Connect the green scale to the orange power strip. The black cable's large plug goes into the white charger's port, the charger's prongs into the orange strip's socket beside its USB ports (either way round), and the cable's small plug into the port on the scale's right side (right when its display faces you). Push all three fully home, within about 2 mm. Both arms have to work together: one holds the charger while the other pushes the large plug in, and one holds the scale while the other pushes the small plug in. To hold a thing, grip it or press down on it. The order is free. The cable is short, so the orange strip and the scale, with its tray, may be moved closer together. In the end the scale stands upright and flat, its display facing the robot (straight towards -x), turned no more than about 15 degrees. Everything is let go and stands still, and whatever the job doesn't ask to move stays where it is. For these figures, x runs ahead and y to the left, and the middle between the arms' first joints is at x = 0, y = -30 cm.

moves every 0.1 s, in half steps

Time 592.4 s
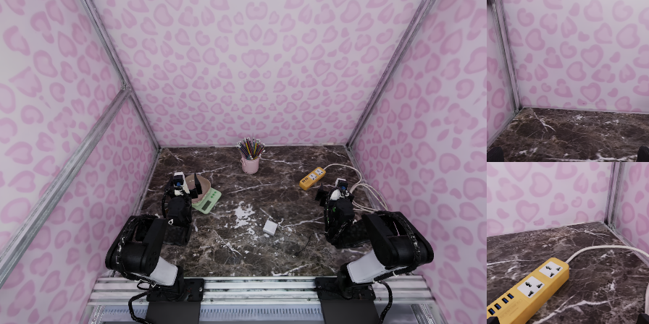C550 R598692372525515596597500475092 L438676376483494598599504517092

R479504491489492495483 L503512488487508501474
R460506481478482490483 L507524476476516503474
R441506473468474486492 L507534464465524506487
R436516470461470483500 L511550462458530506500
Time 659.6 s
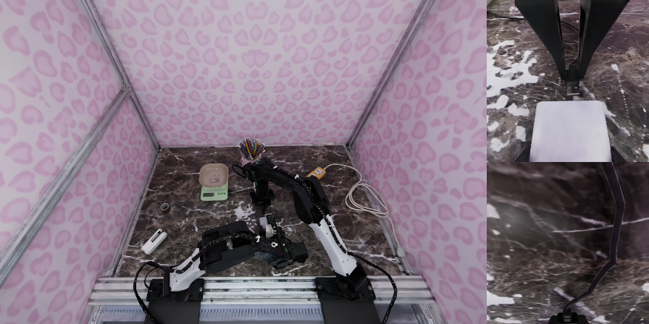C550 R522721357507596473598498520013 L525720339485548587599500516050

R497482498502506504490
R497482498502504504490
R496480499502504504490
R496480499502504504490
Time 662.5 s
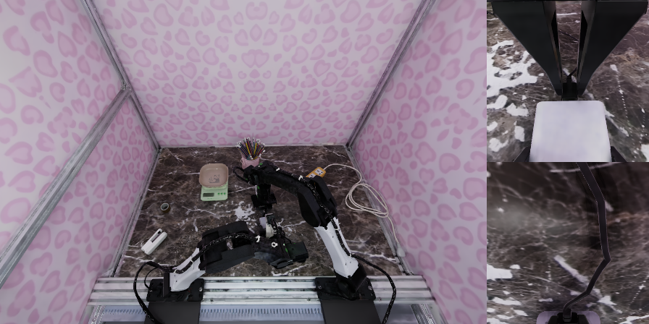C550 R523719351505596474598500518013 L525720339486548587599500516050

R499496497
R499496497
R499496497
R499496497
R499498497
R499498497
R501500481491500499490 L493496507503498502490
R500502464484498499490 L489490517506496502490
R502502446478498497490 L484484523511494502490
R502504429471498497490 L481480533515492503490
R503504416464498496490 L475474541518490502490
R504506400457498496490 L472470549519488503490
R506506401456498494490 L472468549521488502490
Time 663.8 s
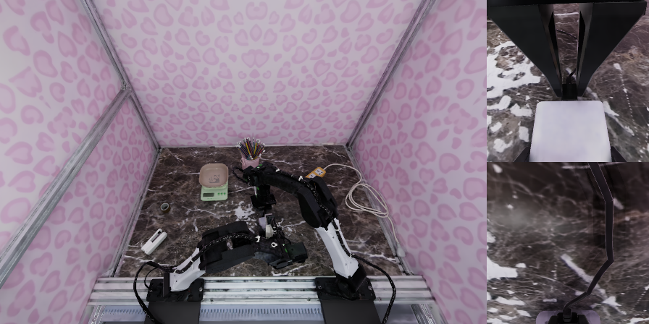C550 R522720351504597475598500519013 L525721339485547587599502516050

R508504402457500493490 L475468548521486502490
R509502403455500492490 L476468547520486499490
R510502401455500492490 L476466547520486499490
R510502401455500492490 L479466546521486497490
R510502401455500492490 L479466546521486497490
R512502402455500492490 L479466546521486497490
R512502402455500492490 L479466546521488497490
R512502402455500492490 L479466546521488497490
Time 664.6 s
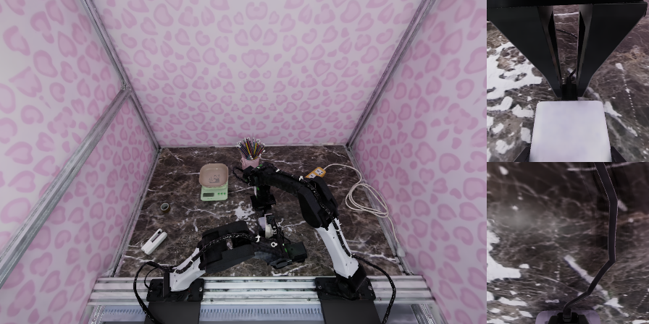C550 R522720351504597476598501519013 L524721339484547587599503516050

R512502402455500492490 L479466546521486497490
R512502402455500492490 L479466546520486499490
R512502402453500491490 L479466546520486499490
R512502402453500491490 L481464547521486497490
R512502402455498489490 L481464547521486497490
R512500402455498489490 L481464547521486497490
R512500402455498489490 L481464547521486497490
R512500402455500489490 L482464546521486497490
R514502403455500489490 L483464547521486497490
R514502403455500489490 L483464547521488497490
R514502403455500489490 L483464547522488496490
R514502403455500489490 L483464547522488496490
R514502403455500489490 L481466547521486497490
R514500421462500492490 L487470537517490497490
R514498435468500491490 L492474531515492496490
R514498447472500491490 L493478524512492496490
R513498456476500493490 L496480521511494495490
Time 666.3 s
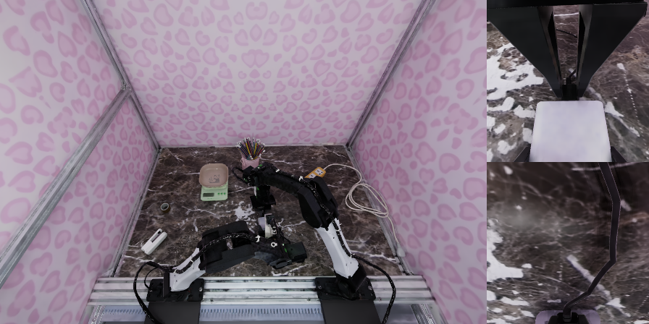C550 R521720351503597476598502519013 L524721339484547587599504516050

R513498458477500492490 L499482519509494494490
R514500464481500492490 L502486516507496493490
R514500468483500493490 L505490511504496493490
R515500474487500494490 L507492507503498492490
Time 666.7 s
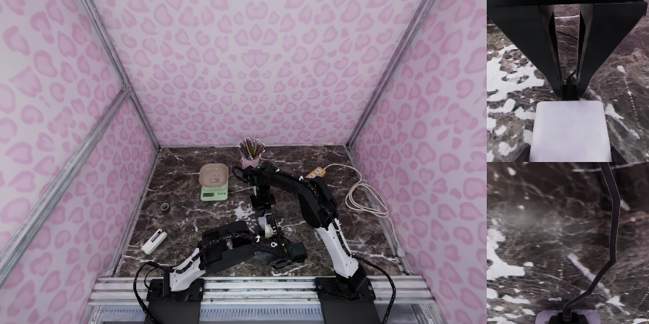C550 R521719351503597476598502519013 L524720340484546587599504516050

R515500481490502493490 L508494503500500493490
R516500487493502496490 L510498499500500493490
R515500488494502494490 L511498498500500493490
R513500487493500496490 L509498501499500494490
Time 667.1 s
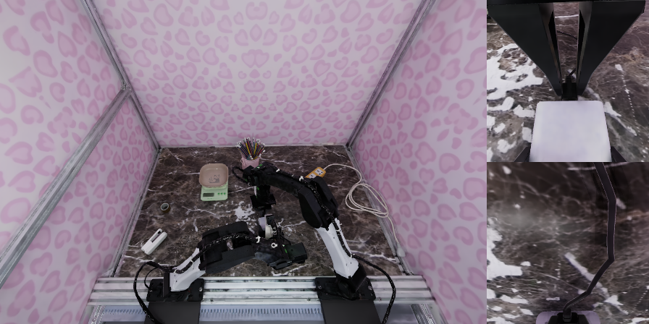C550 R522719351504597476598501519013 L524720339484546587599503516050

R512500489493500496490 L508498503499500494490
R512500489493500496490 L508498503499500494490
R512500489493500496490 L508498503499500494490
R512500489493500496490 L508498503499500494490
R512500489495500497490 L508498503499500494490
R511500488495500497490 L506498502
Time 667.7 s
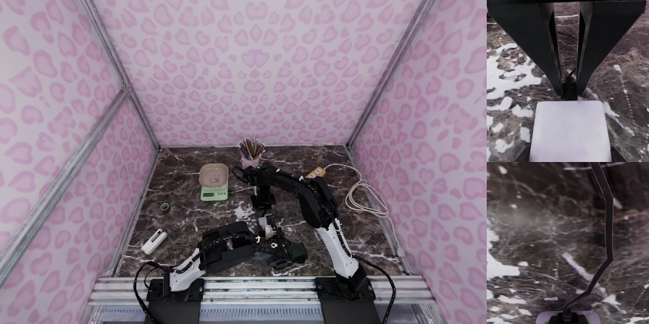C550 R522719351504597476598500519013 L525720339485546588599502516050

R509500489494500498490 L505498503
R507500490494500498490 L502498504
R505500489494500498490
R502500489
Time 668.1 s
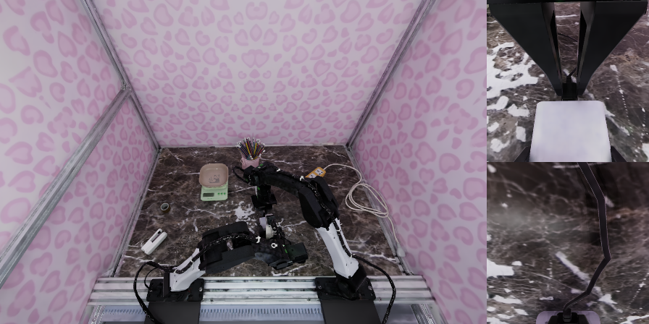C550 R523719351505597476598500519013 L525720339486546588599501516050

R502500489
R502500489
R502500489
R502500489
R502500489
R501500491
R501500491
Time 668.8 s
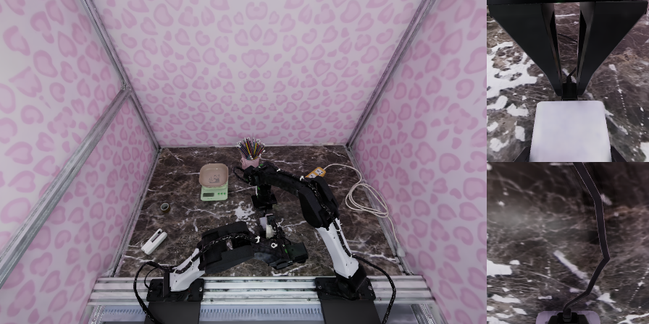C550 R523719351505597476598499518013 L525720339486547587599501515050

R500500493
R500500493
R500500493
R500500493
R500500493
R500500493
R500500493
R500500493
R500500493
R501502481488502499490 L494496508503496499490
R501502469482502498490 L490492515506494502490
R501502452475502498490 L484488523509492501490
R502504436471502497490 L482482531512490501490
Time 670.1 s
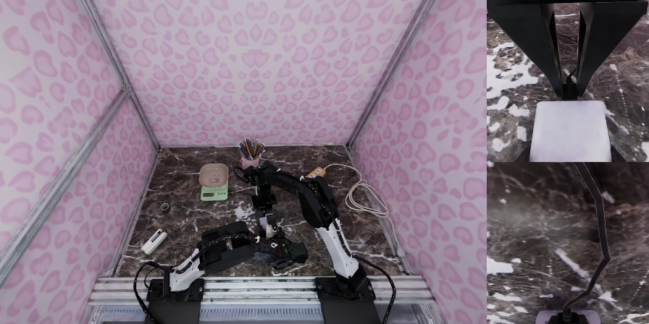C550 R523719351504597475598500518013 L525720339486547587599502515050

R503506423464502496490 L477478538516488501490
R505506410458500494490 L476474544519486501490
R507506413462500492490 L478474541519488501490
R507506413462500492490 L479476539519488501490
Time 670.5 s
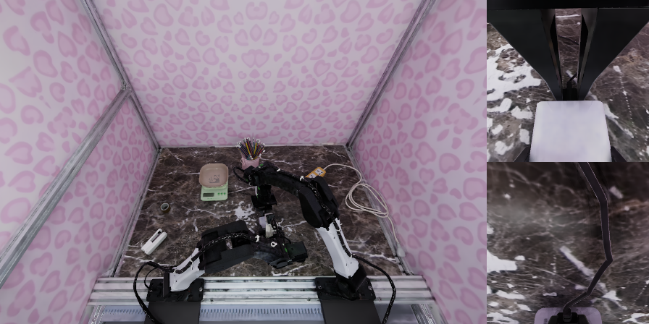C550 R522719350503596474598502518013 L524720339485547587599502516050

R507506413462500492490 L479476539519488501490
R509506415462500492490 L478474541519488501490
R509504415462500492490 L480474542519488501490
R509504415462500492490 L481474540519488501490
R509504415462500492490 L480474542520488499490
R509504415462500492490 L480474542520488499490
R509504415462500492490 L481474540520488499490
R509504415462500492490 L480474542520488499490
R509504415462500492490 L480472542520488499490
R509504415462500492490 L480474542520488499490
R509504415462500492490 L480474542520488499490
R509504415462500492490 L480472542520488499490
R508504416462500492490 L480472542522488500490
R508504416462500492490 L480472542522488500490
R508502416462500492490 L480472542522488500490
R508502416462500492490 L480472542522488500490
R508502431469500492490 L485478533517490499490
R508502445474500492490 L488482526514492500490
R508500455478500493490 L491484521513494499490
R508500462483500493490 L493488517511494498490
R508500467483500493490 L494488516511494498490
R509500472487500494490 L497490512508496498490
R509498479490500493490 L499492509507496497490
R508498484493500496490 L499496504506498499490
R509498489496502495490 L502498501504500498490
R511498495501502496490 L504500498
R511498495
R509498494
R508496496
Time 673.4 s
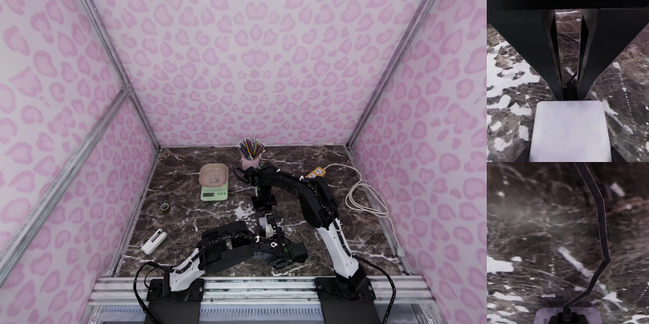C550 R523720349503596473598501518013 L525721339485548586599502515050

R507496497
R507496497
R507496497
R507496497
R507496497
R507496497
R507496497
R507496497
R507494497 L501496503
R506494499 L501496503
R506494499 L501496503
R503498485495500497490 L496492509507496500490
R501500469489500495490 L493488514510496499490
R499502454482498495490 L489484524514494500490
R500502438476498493490 L484478531516490501490
R500504423471498493490 L480474537519490501490
R500504409464498493490 L477470545523488501490
R502504410464498493490 L477470545523488501490
R502502410464498493490 L477468545523488501490
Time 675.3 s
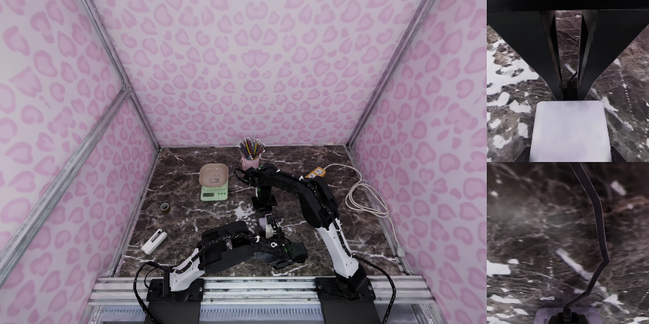C550 R523720349503596473599502517013 L525721339486549586599503515050

R503500413465498491490 L477468545523486501490
R503500413465498491490 L477466545524486499490
R503500413465498491490 L477466545524486499490
R503500413465496491490 L479466546524486499490
R503498413465496491490 L479466546524486499490
R503500413465496491490 L479466546524486499490
R503500413465496491490 L479466546524486499490
R503500413465498491490 L479466546524486499490
R503498413465498491490 L479466546524486499490
R504498411465496491490 L479466546524486499490
R504500411465496491490 L479466546524486499490
R504500411465496491490 L479466546524486499490
R503498413465496491490 L479466546524486499490
R504498411465496491490 L479466546524486499490
R503498413465496491490 L479466546524486499490
R504498411465496491490 L479466546524486499490
R504498411465498491490 L479466546524486499490
R503498413465498491490 L479466546524486499490
R504498411465496491490 L479466546524486499490
R504498411465496491490 L479466546524486499490
R503498430473498494490 L483472537522490500490
R503496445478498493490 L487476530517492499490
R503496456483498493490 L492480523516492498490
R503496463484498494490 L493482522516494498490
R503494471489498495490 L495484518513494499490
R502494475492498494490 L496484514513496499490
R502494482493498496490 L497486512511496498490
R503494488496498495490 L499488509511496498490
R502494494501498496490 L500490507508498498490
R503492499 L502492504508498498490
R503492499 L502492504508498498490
R503492499 L502492504508498498490
R501494498 L502492504507498497490
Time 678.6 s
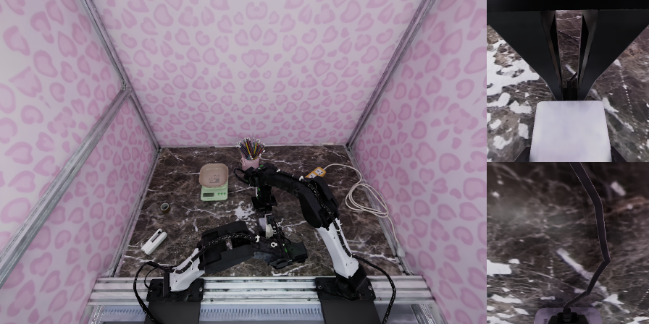C550 R523720349503596473599501517013 L525721339485549586599502515050

R501496498 L502494504507498497490
R501496498 L502494504507498497490
R501496498 L502494504506498499490
R501496498 L501494503506498499490
R501496498 L502494504506498499490
R501496498 L502494504507498497490
R501496498 L502494504507498497490
L502496504507498497490
L501494503506498499490
L501494503506498499490
L501494503507498497490
R496484524503500499540 L504498491503500499490
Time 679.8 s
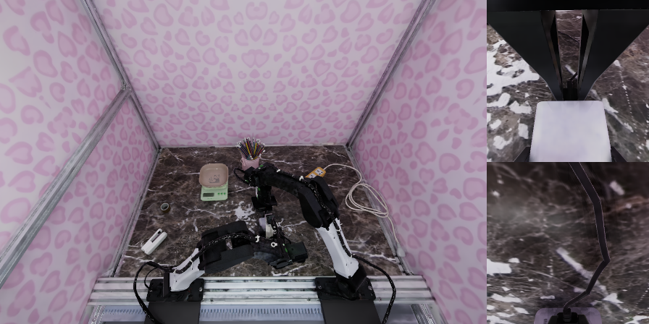C550 R523720349503596472599501517019 L525721339485549586599502516050

R492472548506500502540 L503500478500500500490
R497452563518502502540 L504500479
R506452578532504502521 L504500483
R513464585540504501514 L503500485
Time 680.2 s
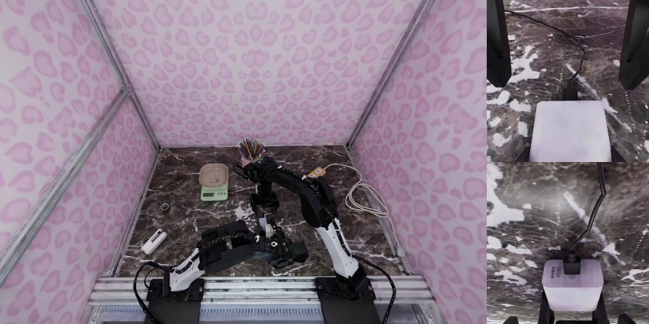C550 R523710346504593464599502516069 L525721339485550585599500517050

R529470608548516501505 L502502487
R547472632555530500500 L501502488505502503490
R544484633555530500500 L501502488505502503490
R557498634554534495500 L501502488505504503490
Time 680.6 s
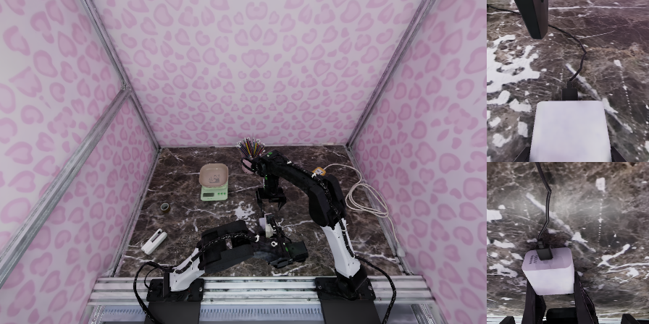C550 R530705350501595468600500505072 L525721339485551585599500517050

R559508635555536493500 L501502488505504503490
R549510631554532495500 L501504488505504503490
R558504640558536493500 L498504492505502503490
R566500647559540491500 L496504495507502504490
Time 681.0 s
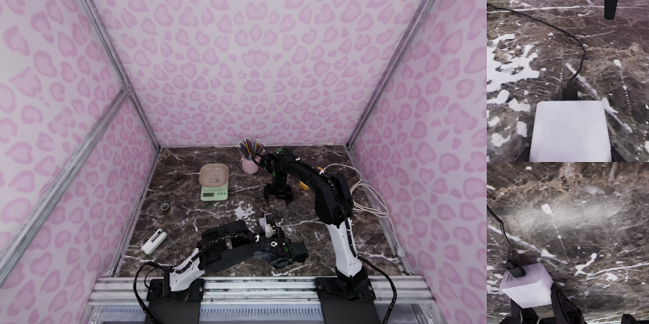C550 R538705355501596471599496490072 L525721339485550585599500517050

R560500641558534493500 L498502496505502503490
R568502644557538490500 L498504496507502504490
R574500645558540488500 L498504496505502503490
R557500634555532489500 L498502496507502504490
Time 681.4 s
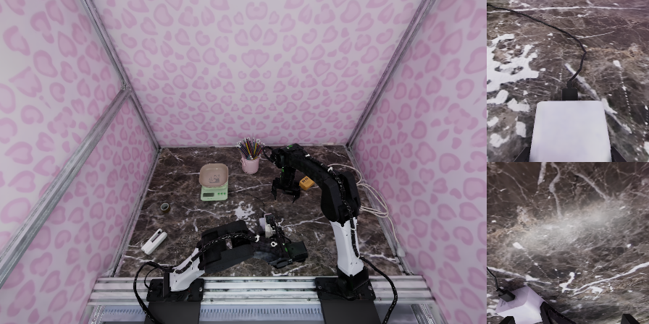C550 R546705361500597476596493473072 L525721339486550585598499517050

R548500626555524489500 L498502496507502504490
R556498629555528486500 L498502496505502503490
R574494638558536486500 L498504499
R567494634555532486500 L498504499
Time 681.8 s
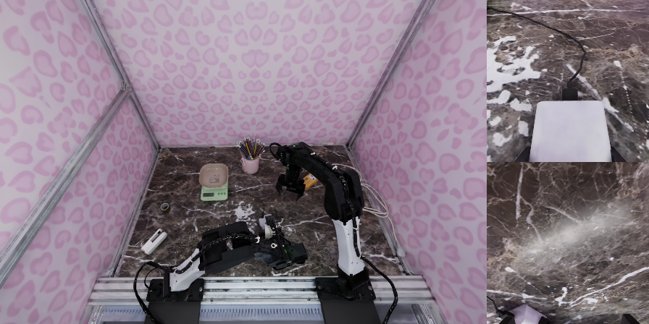C550 R552705366501598479592491462072 L525721338486548587599499517050

R562492630554528488500
R566492633556532484500 L500500500
R578490643560540482500 L499500502
R569490637557534483500
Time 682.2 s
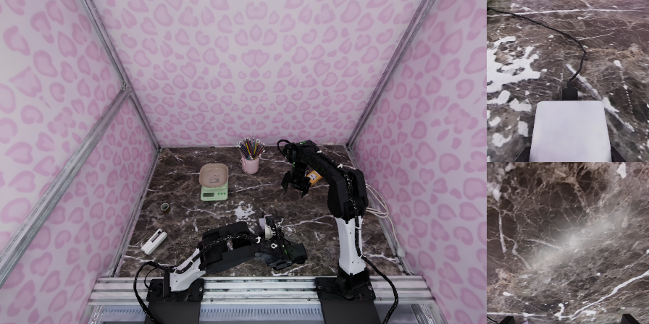C550 R559705370501598482586490450072 L525721338486547587599500516050

R559488628554526483500
R564492634555526482500
R574496641555530482500
R568496636555526482500
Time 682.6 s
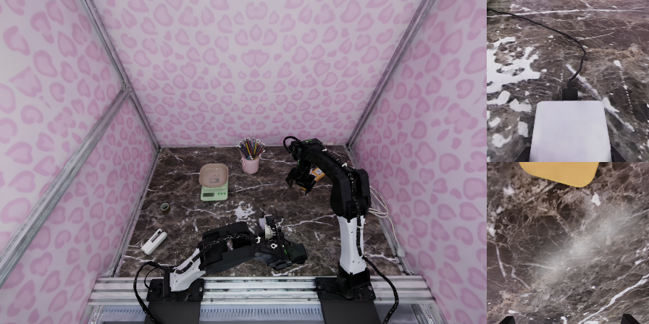C550 R563705373502599486581490443072 L525722338486547587599500516050

R577500637554528481500
R564504627549522480500
R566508628549524480500 L501500503
R569512628548524479500
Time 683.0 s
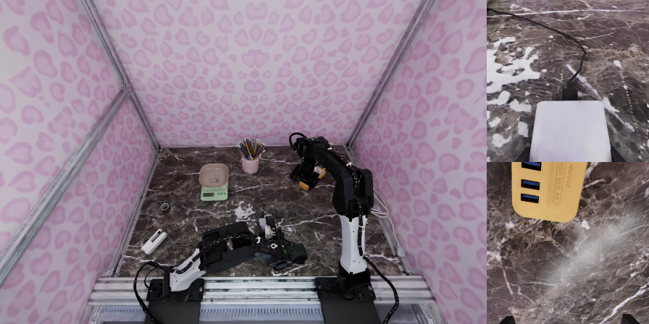C550 R569704378503600491575492434072 L525722339486547587599500516050

R571518624546526478500
R569518623545524479500 L501500503
R564516620545520479500
R561514618545518479500
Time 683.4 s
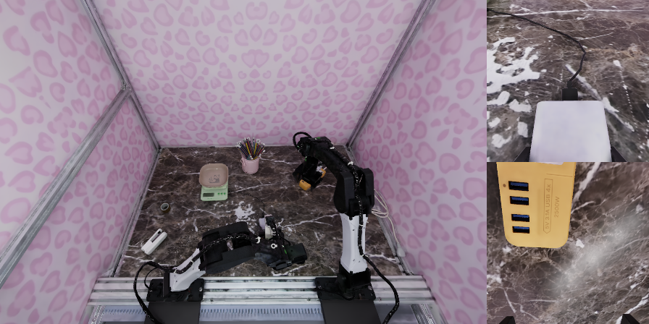C550 R572706380503600492570492429072 L525722339486547587599500516050

R561512618545518479500
R561512615543518478500
R562512616543518478500
R558512611543516478500
